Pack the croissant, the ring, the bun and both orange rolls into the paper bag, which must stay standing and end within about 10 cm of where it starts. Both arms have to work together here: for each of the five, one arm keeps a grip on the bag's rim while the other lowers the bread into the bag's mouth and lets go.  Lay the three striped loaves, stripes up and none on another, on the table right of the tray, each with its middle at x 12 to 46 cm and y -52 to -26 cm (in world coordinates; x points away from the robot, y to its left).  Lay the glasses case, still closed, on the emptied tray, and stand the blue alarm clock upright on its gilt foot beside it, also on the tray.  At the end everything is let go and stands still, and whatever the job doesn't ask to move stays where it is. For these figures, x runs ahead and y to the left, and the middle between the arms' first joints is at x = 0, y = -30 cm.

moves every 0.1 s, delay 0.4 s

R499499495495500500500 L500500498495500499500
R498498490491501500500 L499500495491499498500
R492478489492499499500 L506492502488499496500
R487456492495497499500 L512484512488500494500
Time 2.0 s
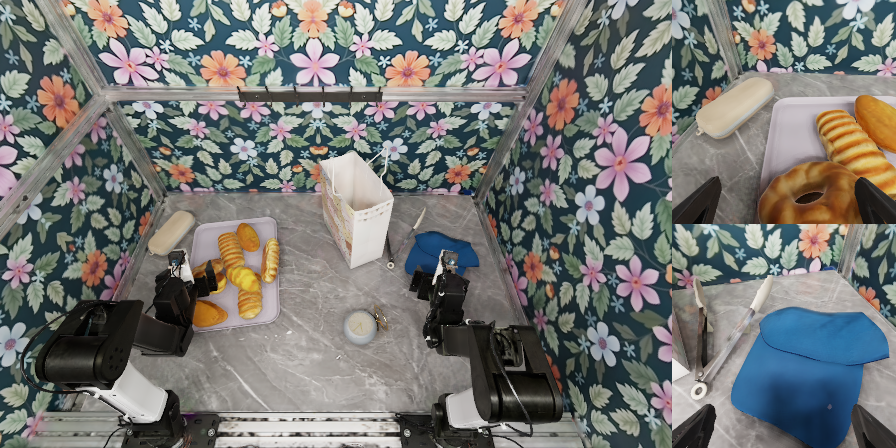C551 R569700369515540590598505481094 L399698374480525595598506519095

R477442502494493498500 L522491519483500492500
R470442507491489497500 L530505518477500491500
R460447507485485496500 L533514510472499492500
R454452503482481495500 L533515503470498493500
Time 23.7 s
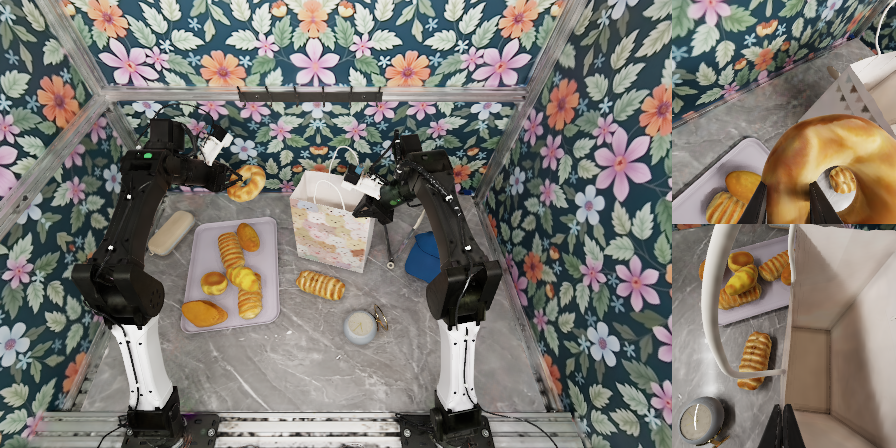C551 R512657383431571512519502598002 L439647409562559552573480435026

L585469514535519495490
L576475508531516496490
L569483504527514497490
L545492504520509499490
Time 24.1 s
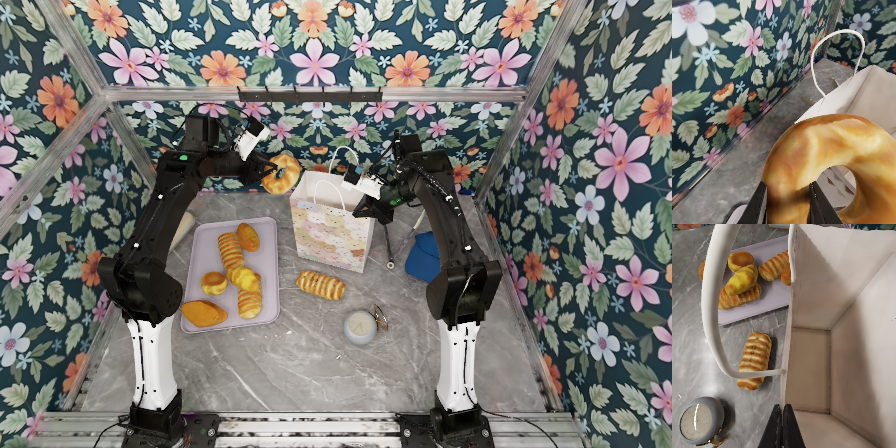C551 R512657383431571512519502598002 L468643413576544548553501415026

L524500507515505501490
L508504509512502503490
L500508511510500504490
L500503510509500502490
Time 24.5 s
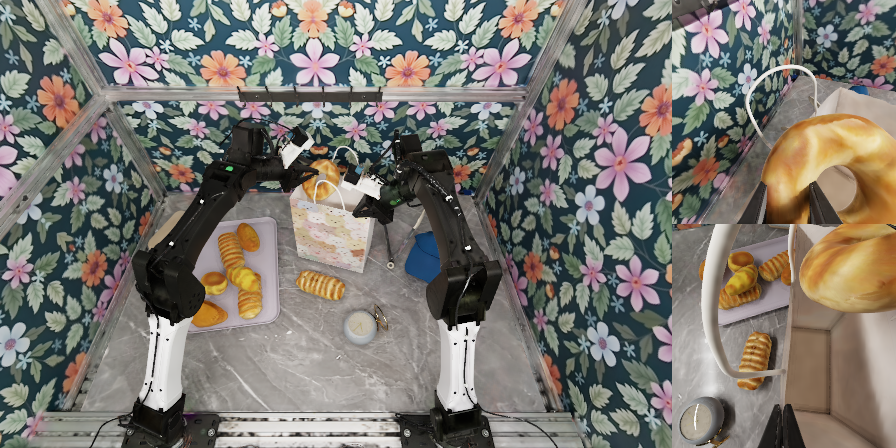C551 R512657383431571512519502598002 L490646411584537541539511409026

L501496509509500500490
L501490508509501499490
L502486508510501498490
L502485507510501498490
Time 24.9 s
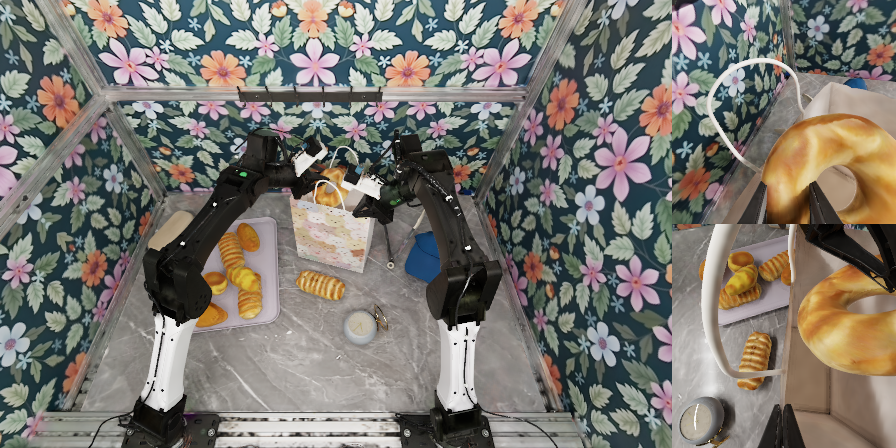C551 R512657383431571512519502598002 L494652411583540539536515408026

L502485508509501498490
L502486507509500498490
L501487506507500498490
L501487504506500498490
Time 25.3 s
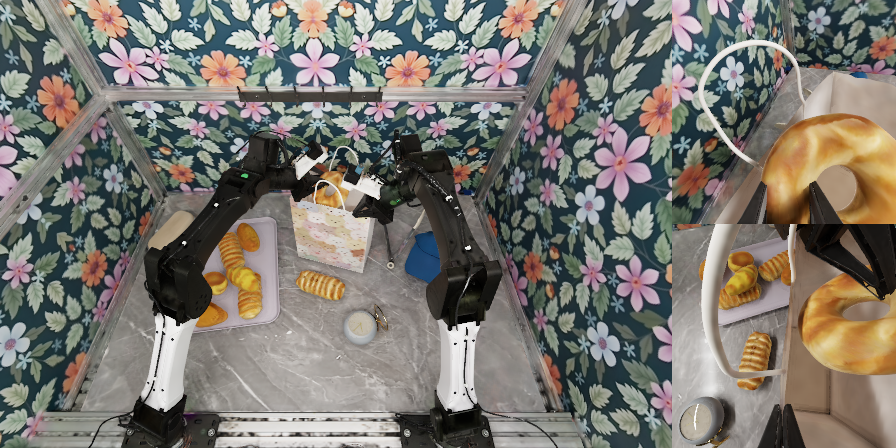C551 R512657383431571512519502598002 L494653411583541539535516408026

L500490502504500499490
L499493501
L499495500
L499495500
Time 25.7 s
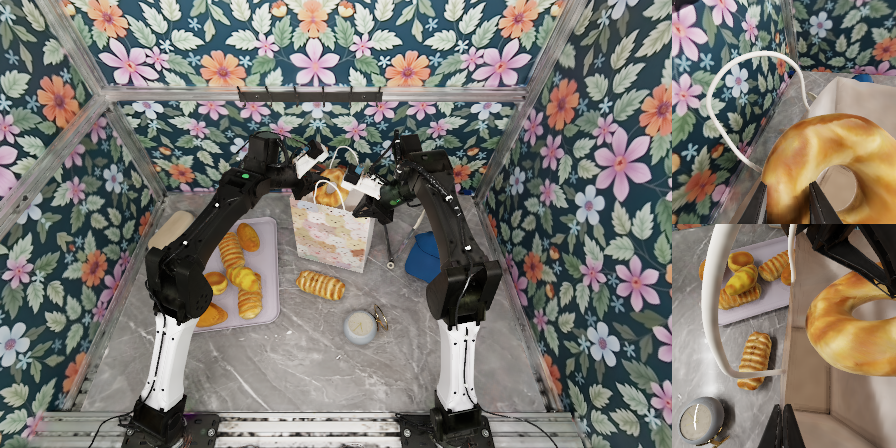C551 R512657383431571512519502598002 L495652412583538540535520409026

L499496500
L499497500
hold
L499502499
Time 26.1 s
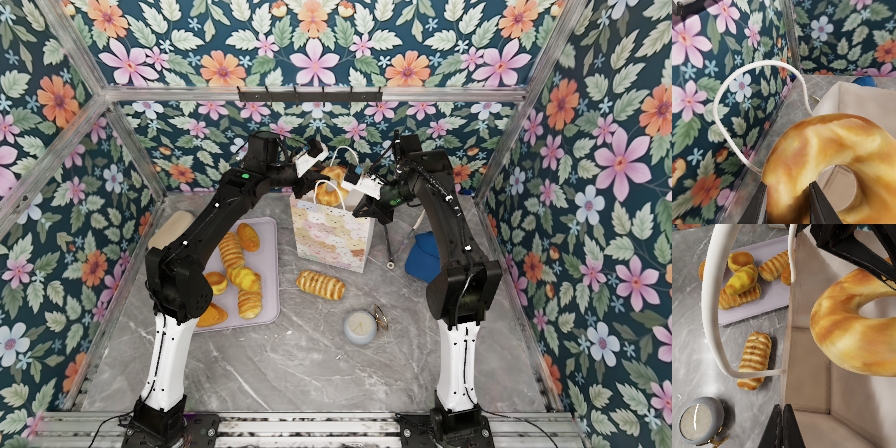C551 R512657383431571512519502598002 L495650413584536541535522409026

L499502499
L500502499
L500502499
L500503499
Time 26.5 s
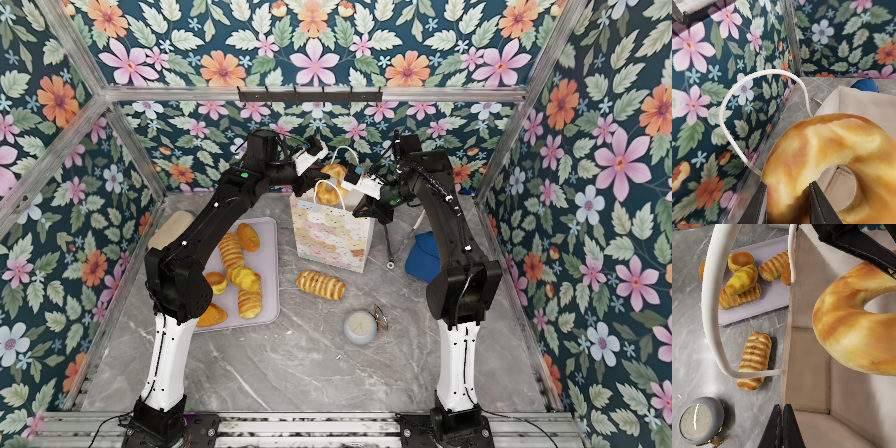C551 R512657383431571512519502598002 L495649413584535542535523409026

L500502499
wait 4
L500501500500500500530
L500501500500500500530
L500501500500500500525
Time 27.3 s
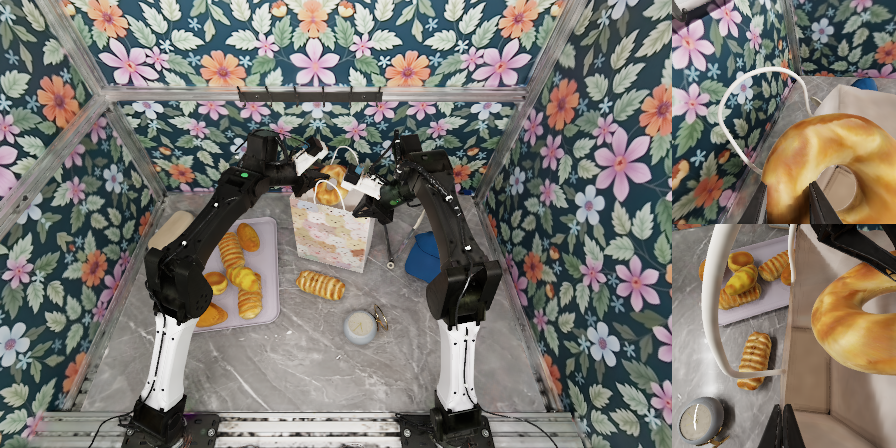C551 R512657383431571512519502598002 L495649413584536541535523409026

hold
hold
hold
hold
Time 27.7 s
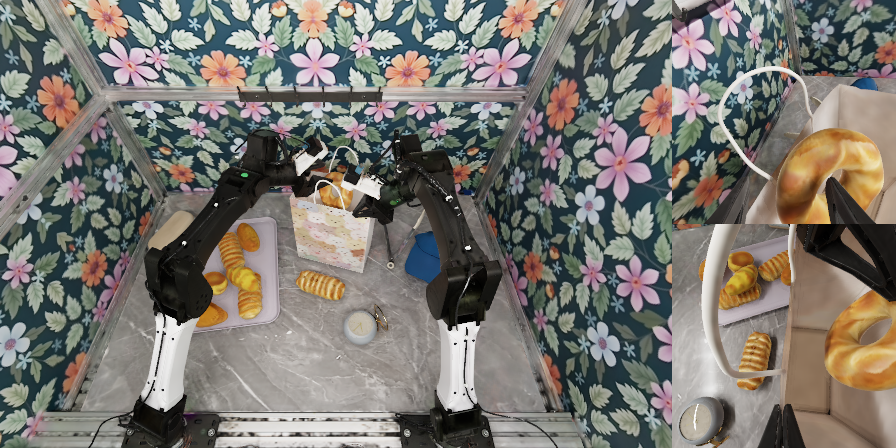C551 R512657383431571512519502598002 L495649413584536541535523409054

L490495493500501501500
L479489485500502501500
L457483475501502504500
L439469465504502505500
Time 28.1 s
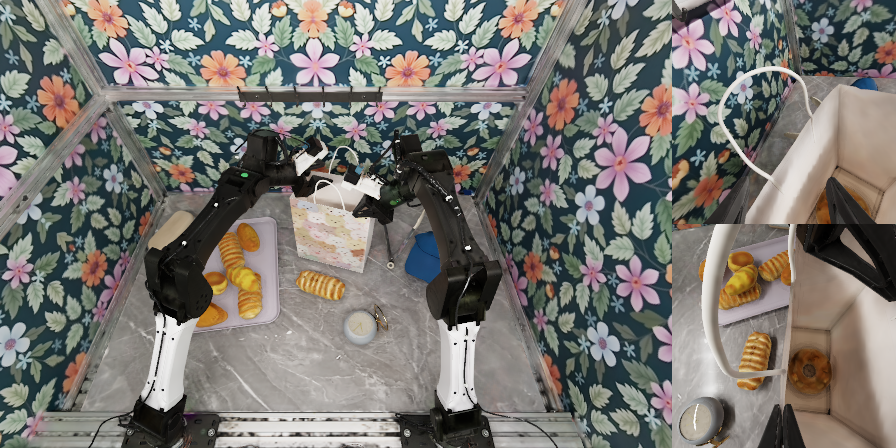C551 R512657383431571512519502598002 L495650413584536541535523409054

R503499502 L428467455505502508500
R505498504499504500499 L425474448504502510500
R506498504499504500499 L430492445503503514506
R503498501 L436509446502504518506
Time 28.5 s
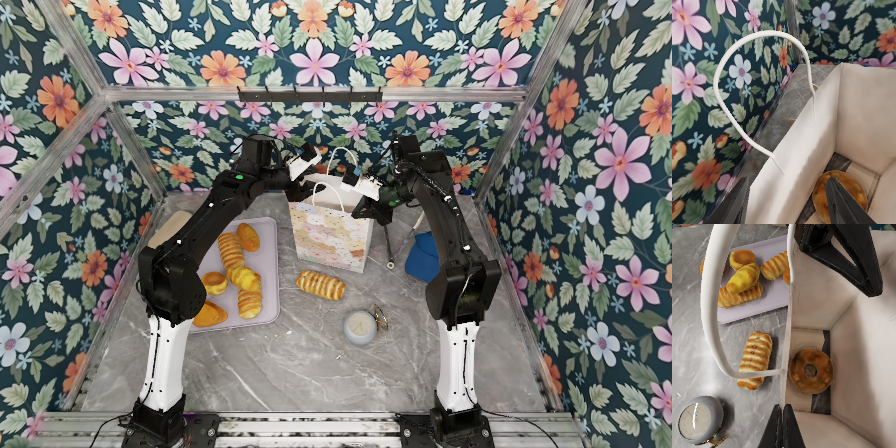C551 R511657383431572511517501599001 L487654412581540542536521409054

R500498498 L441524447500505523511
R499498497 L442532447499505526508
R499498497 L444535444498507528513
R499498497 L445536440497508530509
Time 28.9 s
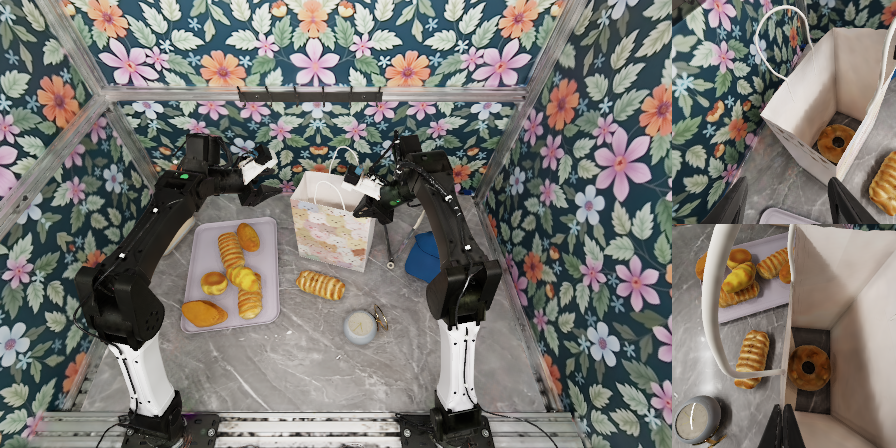C551 R512658384432572513520501598002 L457648399574549547536531412060

R499498497 L447534434495510529513
R499498497 L450534430493512529509
R499498497 L455535429489514528513
R499499498 L459536430486515528509
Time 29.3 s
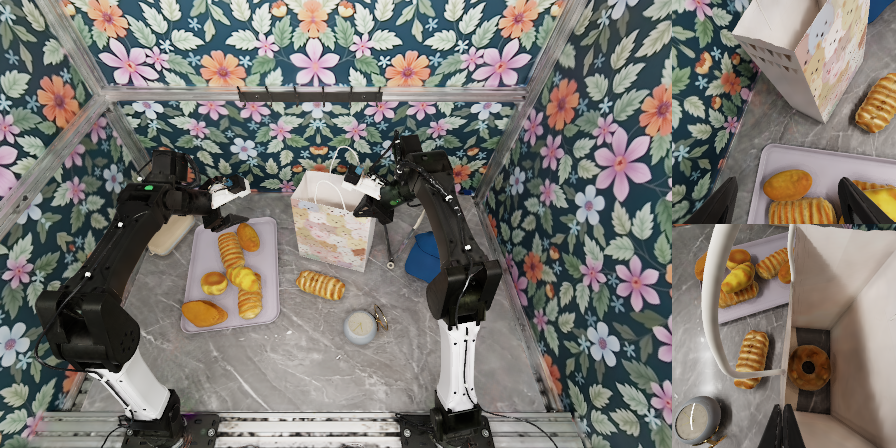C551 R512658384432572513520501598002 L438658386560566545525538411076

R499499498 L480541452482519527506
R499499498 L497545472479522527500
R499498498 L516548495478524527500
R499499498 L527551508478525526500
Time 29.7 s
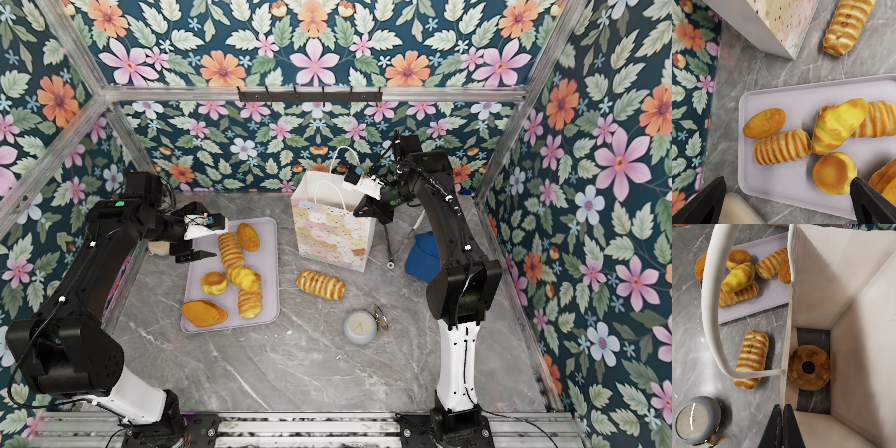C551 R512658384432572513520501598002 L423667370545581538508539408090

R500499498 L528546510482522524500
R500499498 L525540506485519522500
R499499498 L517528501488515518500
R500499498 L512520497490511514500
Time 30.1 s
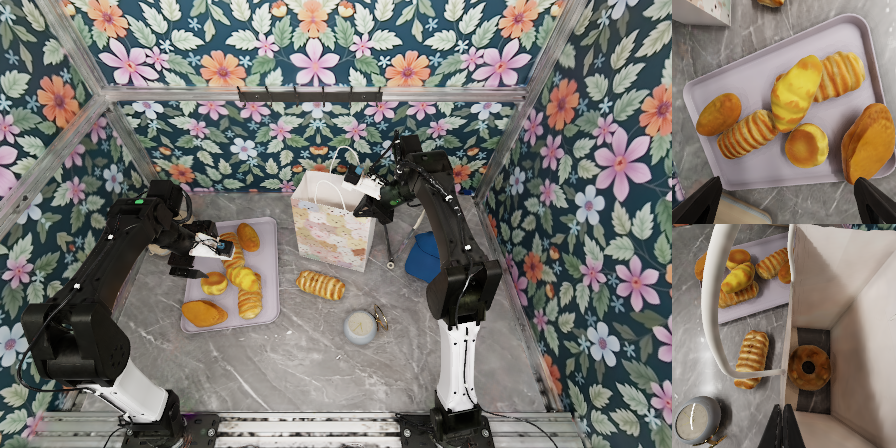C551 R512658384432572513520501598002 L426682367524596514475520405093

R500499498 L504510492492506509500
R500499498 L498504489493503506500
R499499498 L496501488493501504500
R500499498 L497501488493501503500
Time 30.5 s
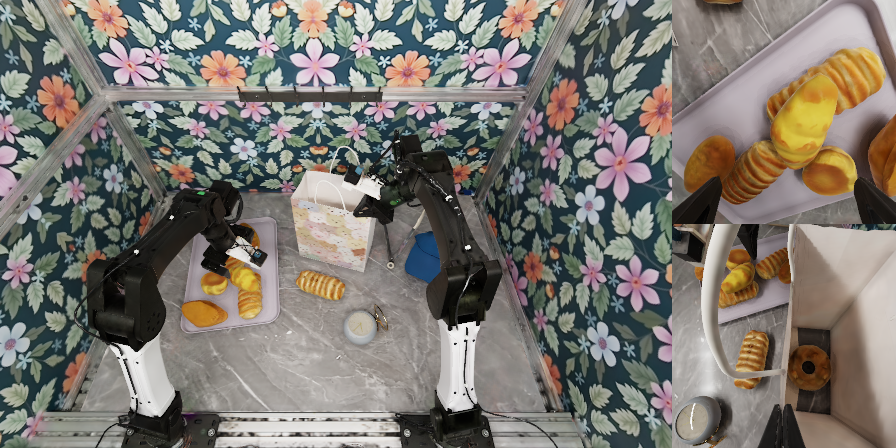C551 R512658384432572513520501598002 L436694372508600504455507411093

R500499498 L498501488493501502500
R500499498 L498502488493501502500
R499499499 L499502489494501502500
L499502491495501502500
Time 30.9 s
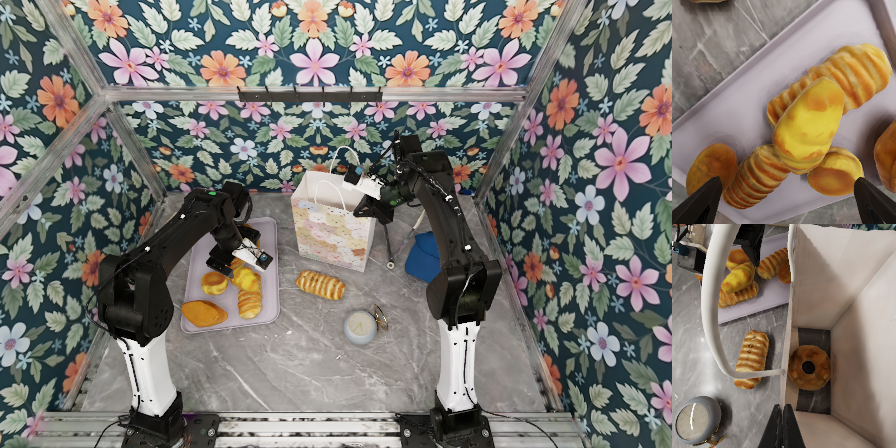C551 R512658384432572513520501598002 L436695372505600503453505412093

L499501494496500501500
L499500497
hold
hold
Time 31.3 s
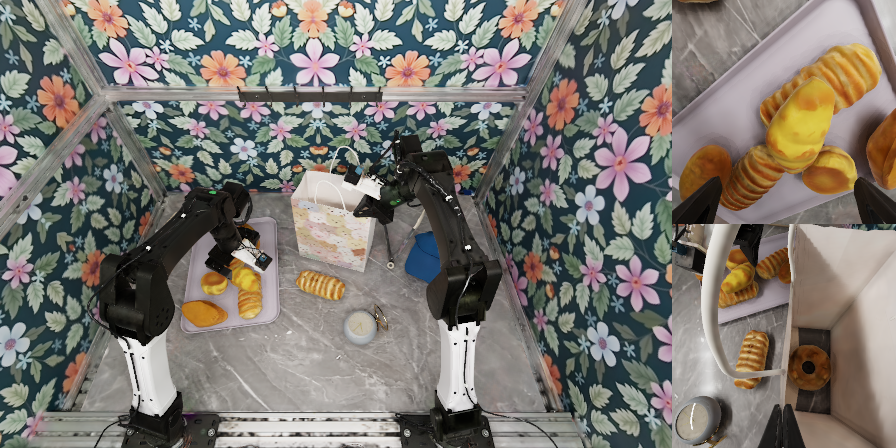C551 R512658384432572513520501598001 L435695370503600499452500412093

hold
hold
hold
hold
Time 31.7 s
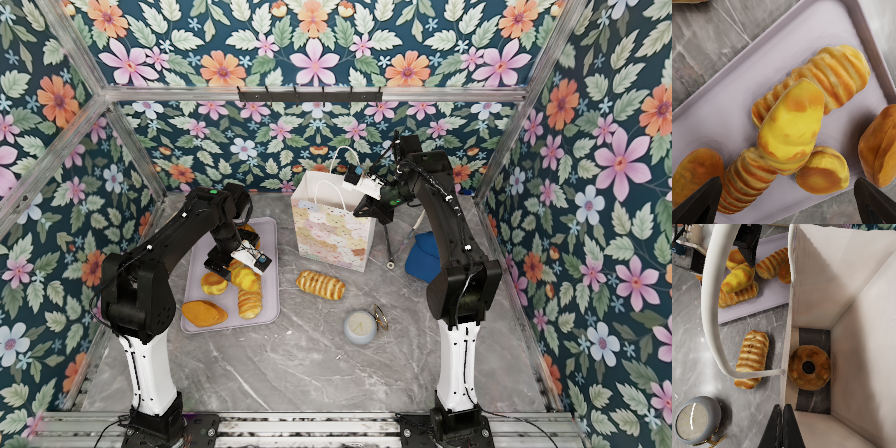C551 R512658384432572513520501598001 L435695369502600497452498412093

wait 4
L502515504502503499500
L503529507504506499500
L502541503503506499500
L502544501502505499500
L502538502502503499500
L502533501501502500500
L502522502
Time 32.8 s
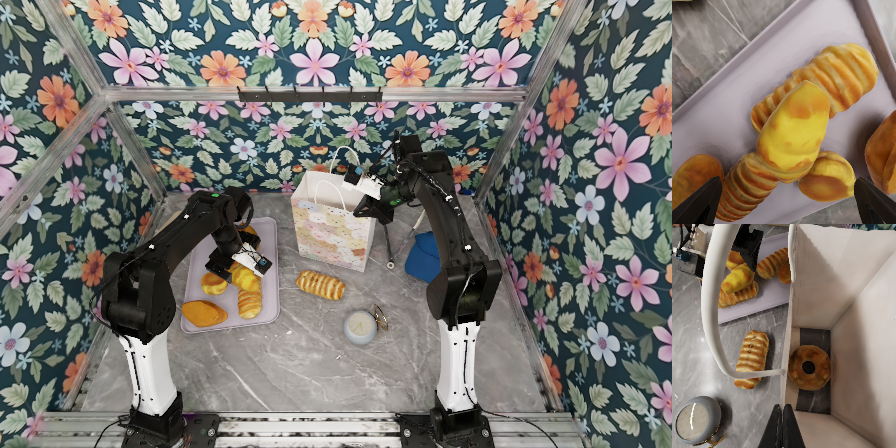C551 R512658384432572513520501598001 L434701369502600497450498414093

L502513501
L502506501
L501505499
L501505497
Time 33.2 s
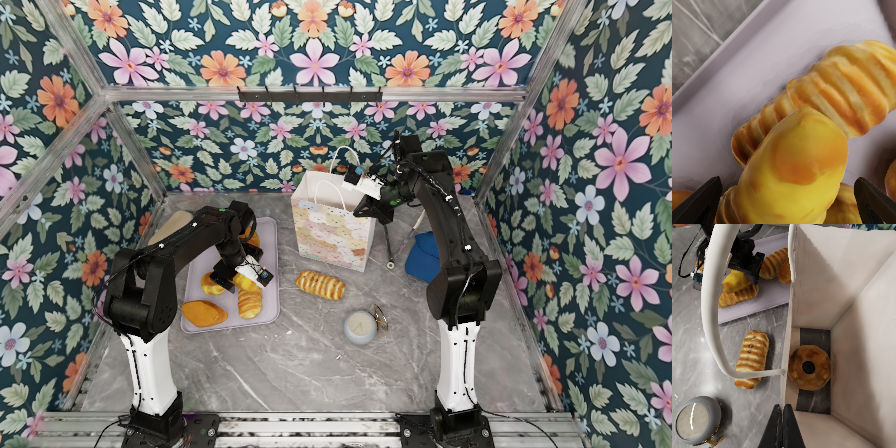C551 R512658384432572513520501598001 L434711368502600496448498414093

L501505497
L500504497
L500502499
hold
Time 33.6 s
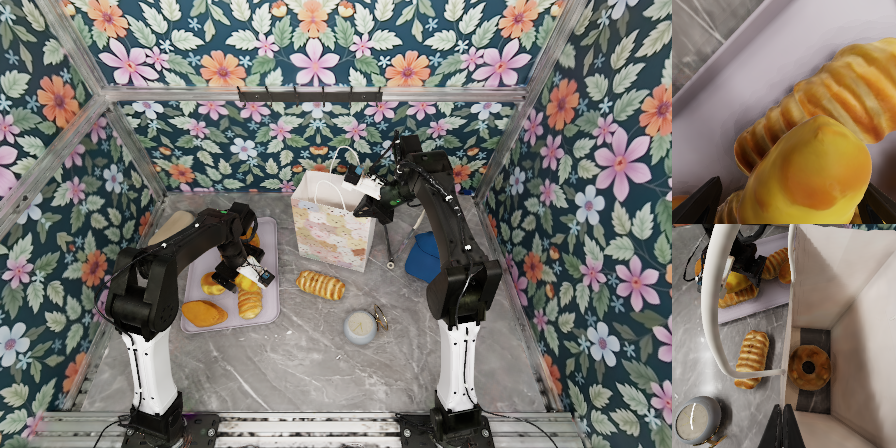C551 R512658384432572513520501598002 L435712369502600498448499415093

hold
hold
hold
hold
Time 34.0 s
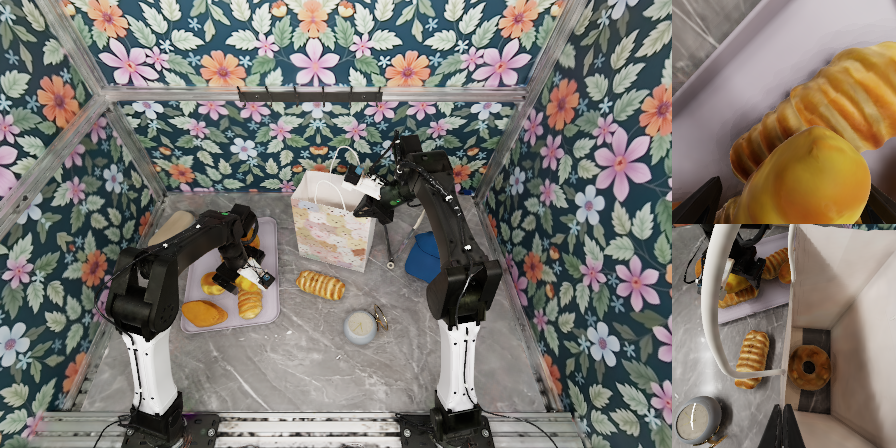C551 R512658384432572513520502598002 L435713368502600497447499415093

L500500499500500500460
L500500499500500500460
L500500500500500500460
L500499500500500500460
L500499500500500500460
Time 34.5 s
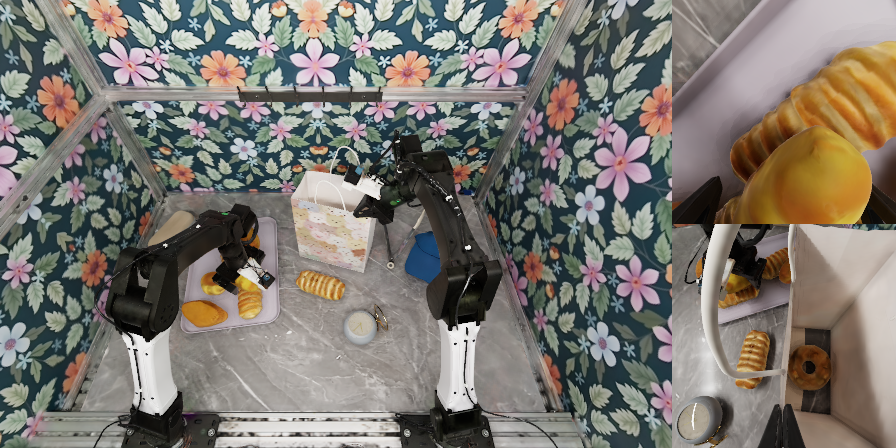C551 R512657384432572513520502598002 L435713368502600497447499415077

L500499500500500500460
L500499500500500500460
L502485499500497498490
L504471498499495496490
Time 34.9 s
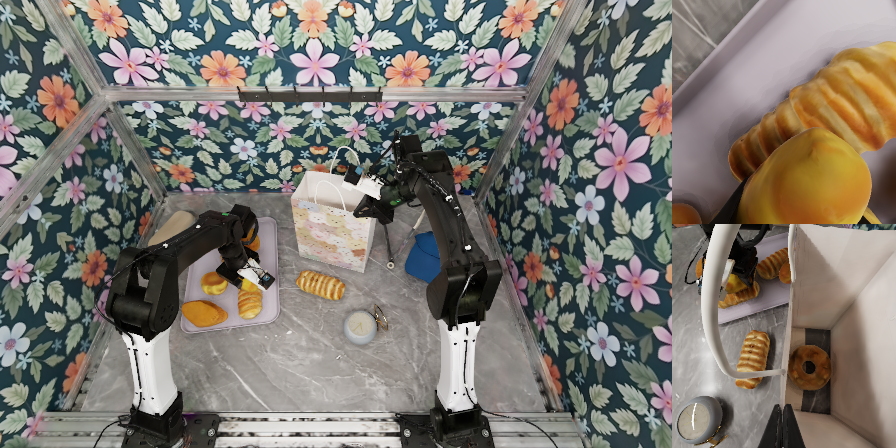C551 R512657384432572512520502598001 L435713368502600497447499415049

L506447502505487489490
L509426507511479482490
L514419518514473476490
L518417530515470472490
L524426542513470468490
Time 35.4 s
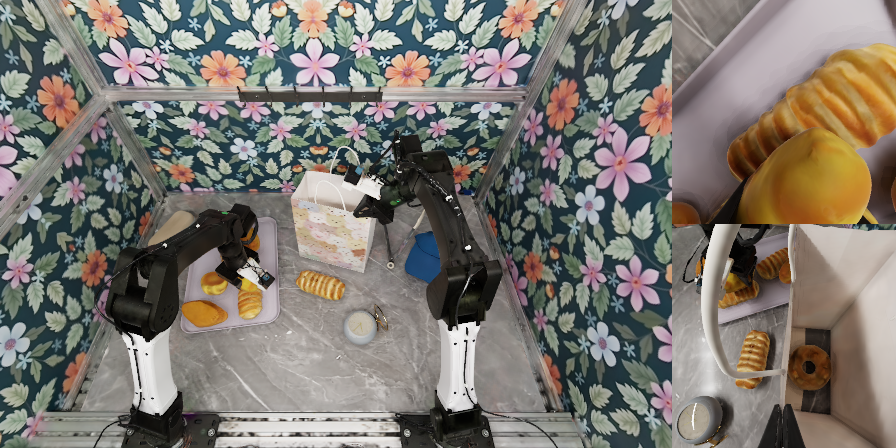C551 R512657384432572512520502598001 L436710368503600496449498414049

L527437545509471466490
L527437547507473463490
L527436551506475461490
L526434550504478459490
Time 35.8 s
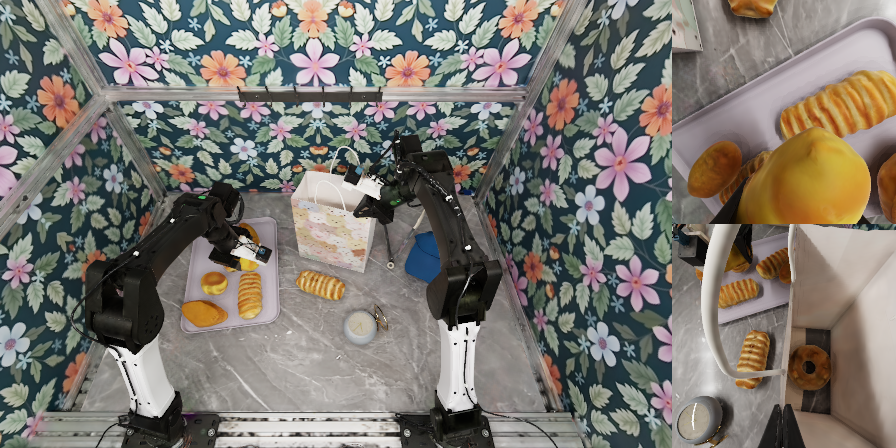C551 R512657384432572512520502598001 L438691374521597511470517406049

L524429549504480458490
L521419545504483456490
L518411542505486455490
L520407539505490455490
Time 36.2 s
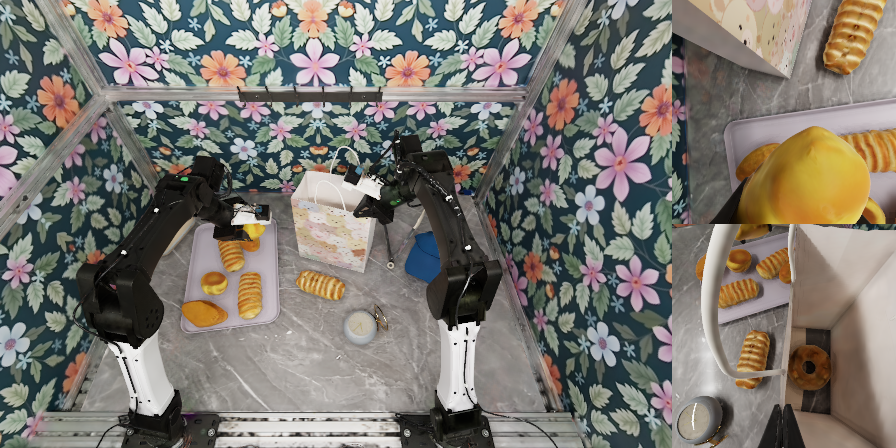C551 R512657384432572512520502598001 L445674387545586525502527404049

L523406537506493456490
L544422531504499460490
L562437526503503464490
L577455516502506470490
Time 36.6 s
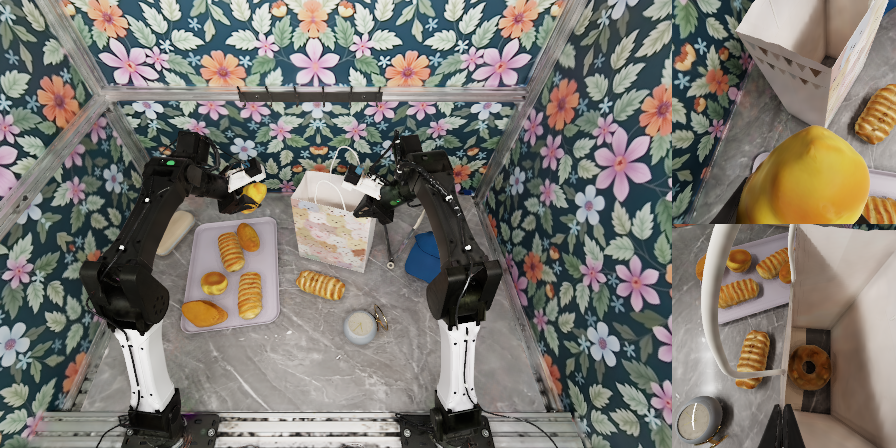C551 R512657384432572512520502598001 L450652402569561539533521408049

L588465508502509474490
L575478503502508481490
L557491503502506486490
L531506505501503494490
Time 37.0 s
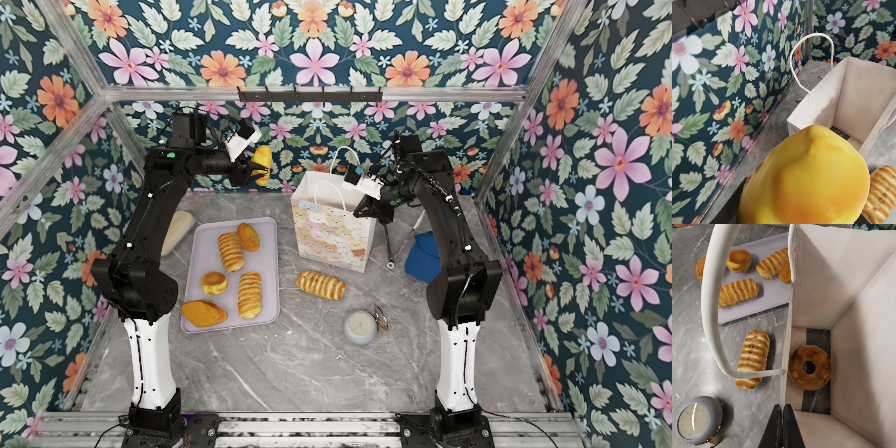C551 R512657384432572512520502598001 L461639410582539542542508410049

L511516509501500499490
L502519509503499502490
L501522507503499504490
L502519505504500505490
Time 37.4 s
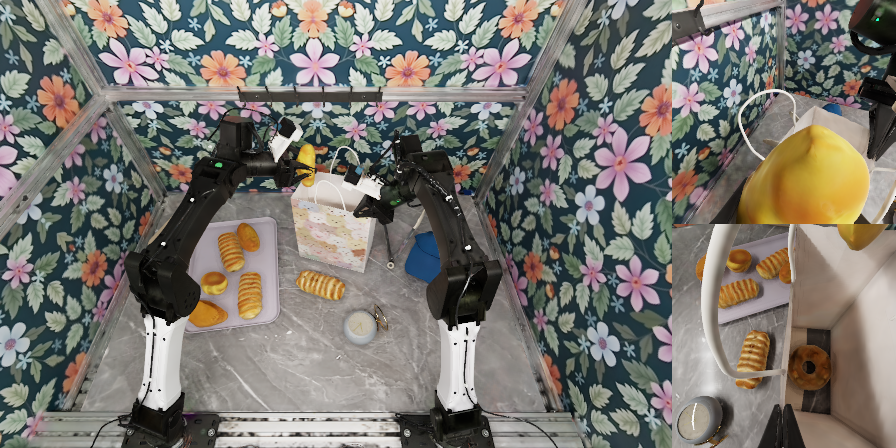C551 R512657384432572512520502598002 L488640408591529531533496406049

L501513505506500504490
L501505504506501502490
L502500503506501501490
L502494503506501500490
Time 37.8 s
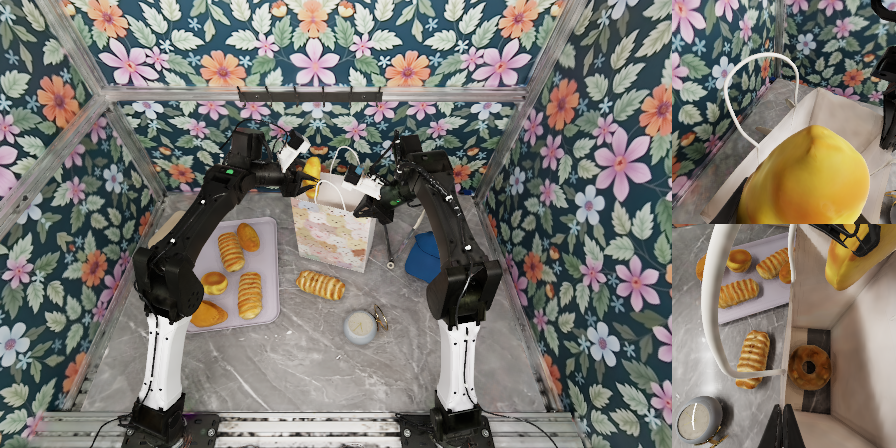C551 R512657384432572512520502598002 L488651409589535530535492407049

L502493503505500500490
L502493503505500499490
L502493503505500499490
L502493503504500499490
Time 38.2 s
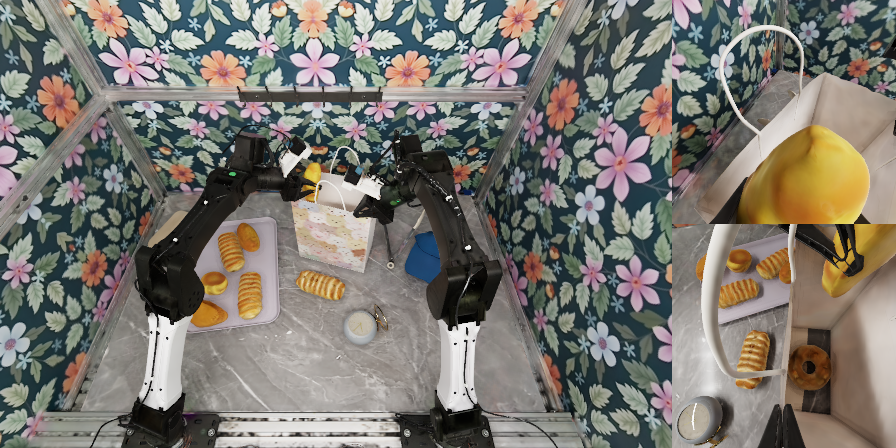C551 R512657384432572512520502598002 L488654409588537530535494406049

L502493503504500499490
L501493503504500499490
L500494502503500499490
L500495502
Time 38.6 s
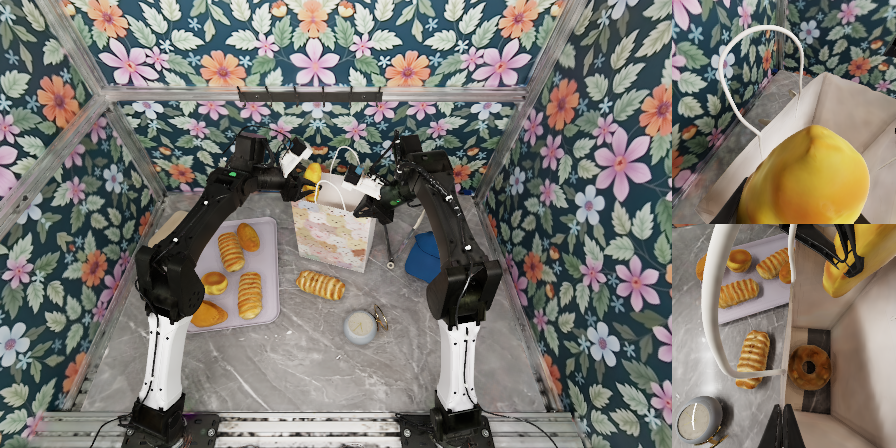C551 R512657384432572512520502598002 L488654409588537530535495406049

L500496501
L500497500
L499498500
L499498500
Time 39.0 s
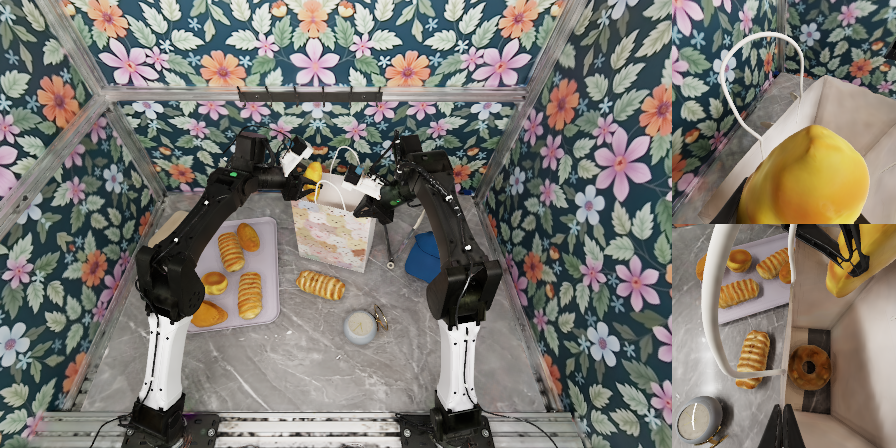C551 R512657384432572512520502598002 L488653410588536531535497406049

L500498500
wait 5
L500499500500500500540
L500499500500500500540
L500500500500500500534
L499502500
L500502500
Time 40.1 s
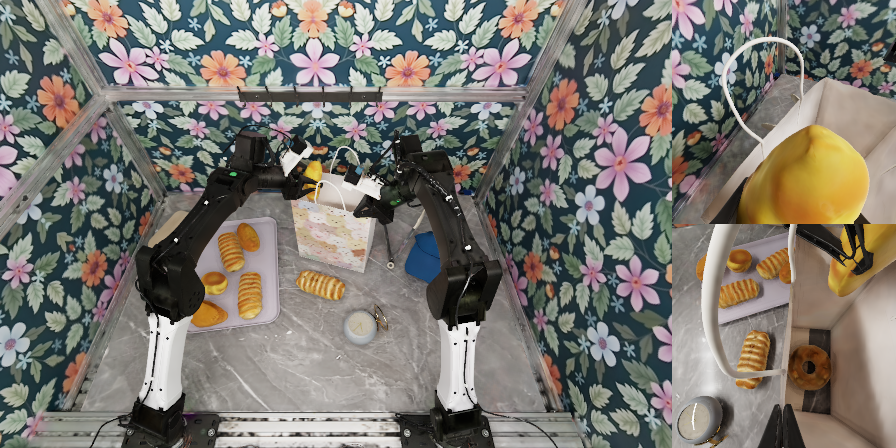C551 R512657384431572512520502598002 L489652410588536532535498406054

L500502499
L500502499
L487498493497500500500
L475494487495500501500
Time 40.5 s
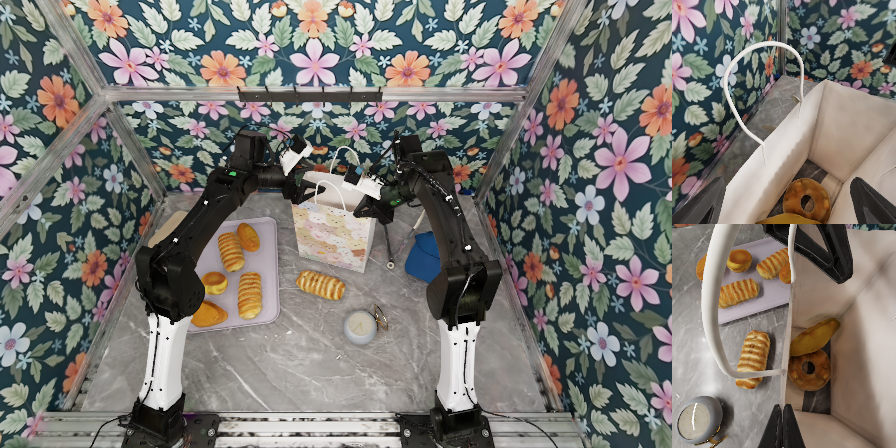C551 R512657384431572512520502598002 L489651410588535532535498406088

L453491478489495502500
L431481471486489503500
L421488466478481504500
L425496466474477504500
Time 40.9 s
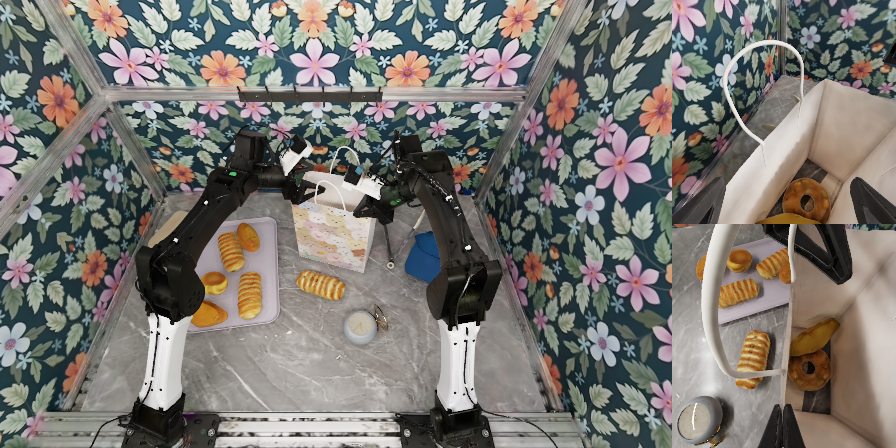C551 R512657384431572512520502598002 L488653410588536531534497406088

L443514469471475505500
L455530474467474505500
L461540475466472506500
L459542474466470506500
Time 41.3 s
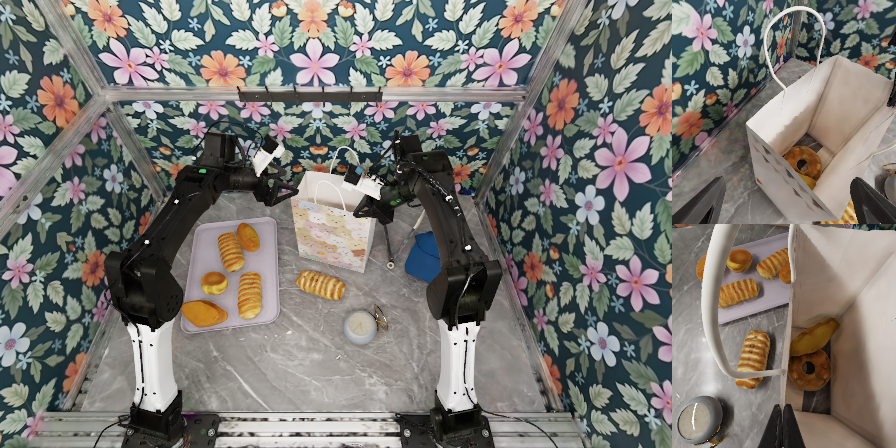C551 R512657384431572512520502598002 L464651405581545538549485414088

L455538470467468507500
L452531468470467508500
L452527464472467509500
L452528460472467510500
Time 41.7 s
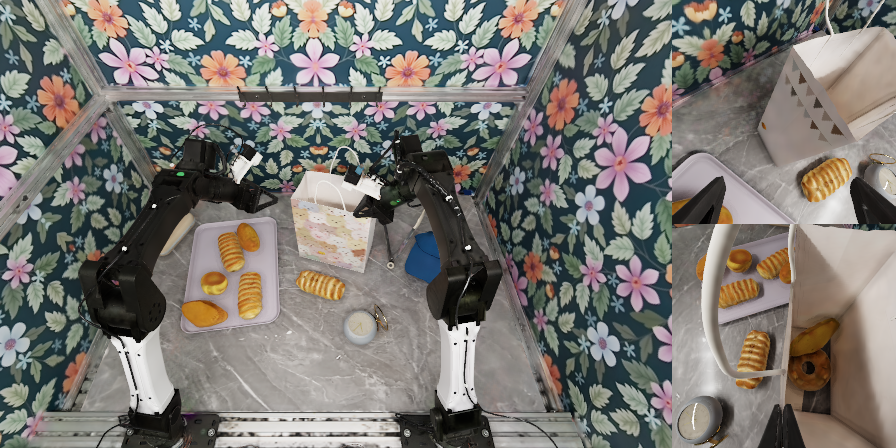C551 R512657384431572512520502598001 L453663400567563539569465436088

L452529454471466511500
L451528451471465512500
L450527446472465513505
L449525443473465514505
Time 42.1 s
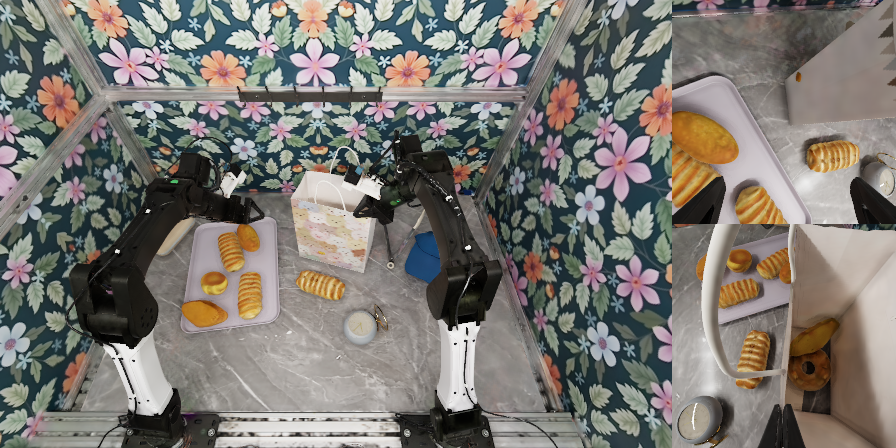C551 R512657384431572512520502598001 L440674393549579537587460471088

L451524443475465515500
L454523445476465516500
L466530455478469515500
L477536465479472514500
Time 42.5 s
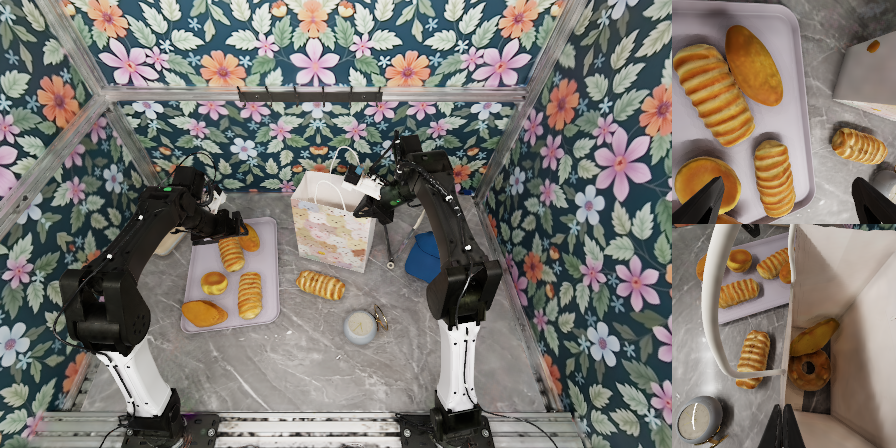C551 R512657384431572512520502598002 L428683383531591529594467504092

L486534473482478512500
L491534478483483510500
L495527480486489508500
L495517481489493506500
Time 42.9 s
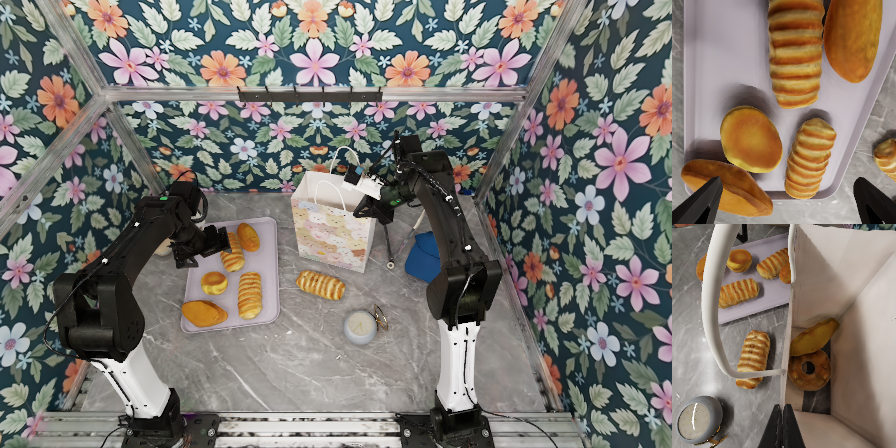C551 R512657384431572512520502598002 L416692372510598515590485540093

L494509482492495504500
L494506483493496503500
L495506483493497503500
L496506483493498503500
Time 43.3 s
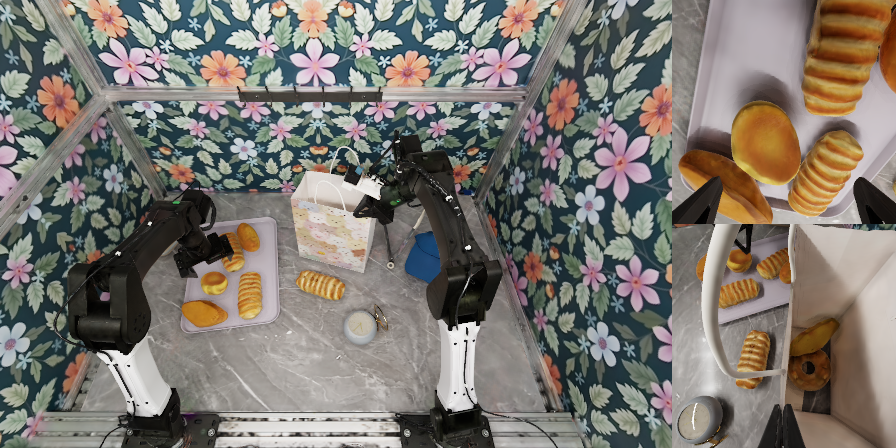C551 R512657384431572512520502598002 L415699371503600508586494550093

L496505485494498503500
L497502489495499502500
L499500493497499501500
L500499496
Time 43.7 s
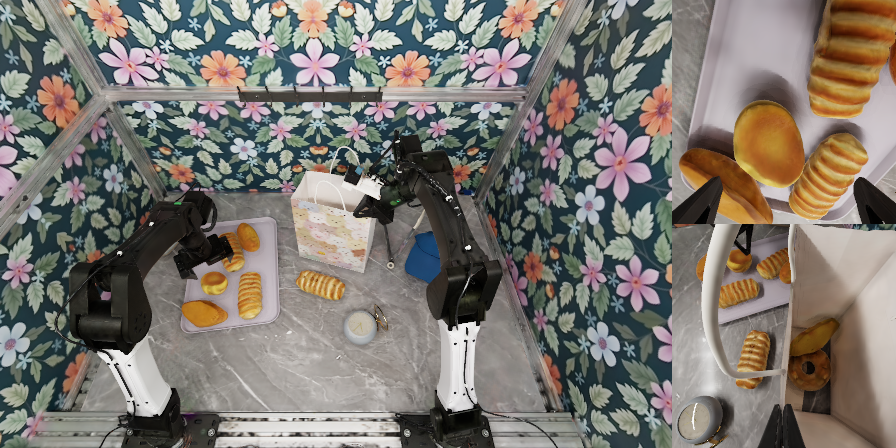C551 R512657384431572512520502598002 L414700370501600507585495552093

hold
hold
hold
hold
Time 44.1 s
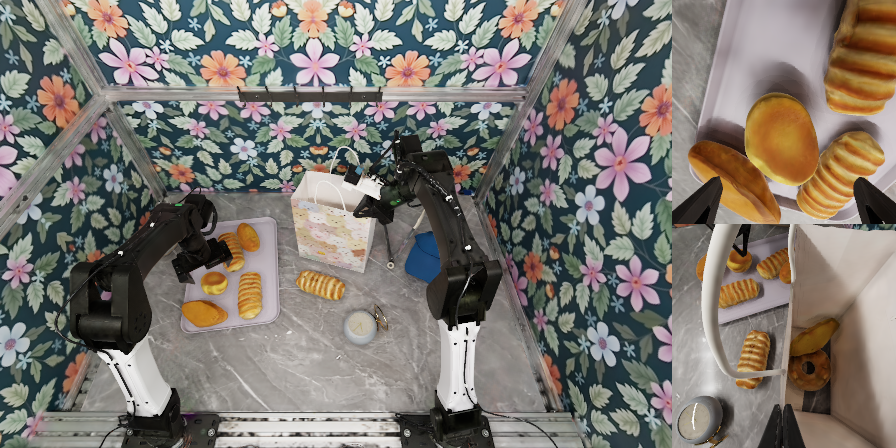C551 R512657384431572512520502598002 L413701367499600503584500554093

L498513505502496500500
L495526509504492500500
L494537508503491500500
L494541509503493500500
L495539508501495500500
